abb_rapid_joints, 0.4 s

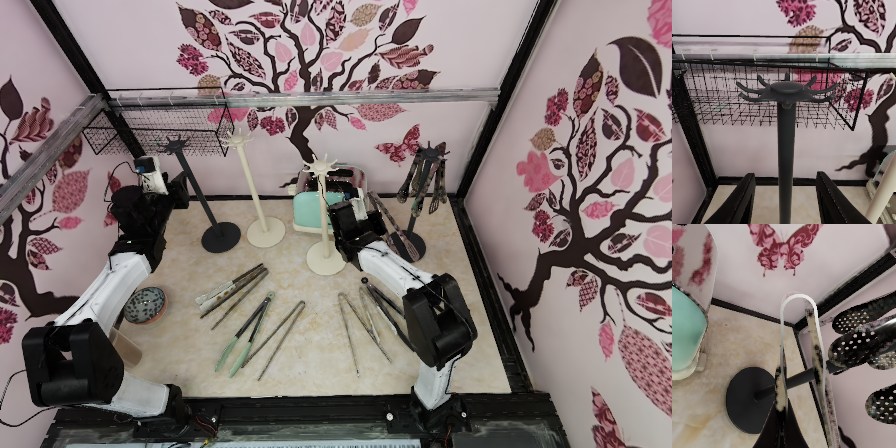R joints 27 103 76 -11 56 -10, 469 -216 216, 78 -53 -33, -23 -73 64, 2. L joints 4 88 69 18 4 -1, 500 326 354, 100 0 -1, 0 -100 0, 45. Camera -108 -95 883, 64 0 -77, -2 -100 -2
T_ROB_R: MoveAbsJ [26.9,103.1,76.1,-10.9,56.1,-10.4], vmax, fine, tool0;
T_ROB_R: g_MoveTo 2.5;
T_ROB_L: MoveAbsJ [4.2,88.3,68.9,18.0,4.4,-0.5], vmax, fine, tool0;
T_ROB_L: g_MoveTo 44.9;

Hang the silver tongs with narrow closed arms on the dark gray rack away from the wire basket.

T_ROB_R: MoveAbsJ [28.3,99.3,76.0,6.6,66.7,-3.2], vmax, fine, tool0;
T_ROB_R: g_MoveTo 0.0;
T_ROB_L: g_MoveTo 45.1;
